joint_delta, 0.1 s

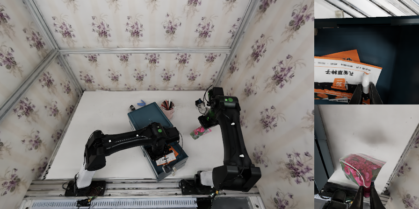R joints -6 78 88 -88 2 -28, 244 -329 244, 22 -3 -97, 37 -92 11, 8. L joints -70 121 108 -78 5 83, 128 -79 107, -8 -1 -100, -47 88 3, 9. Camera -140 -69 866, 65 -1 -76, -1 -100 0

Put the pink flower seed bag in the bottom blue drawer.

R500500500499500500492 L500486494506527500491
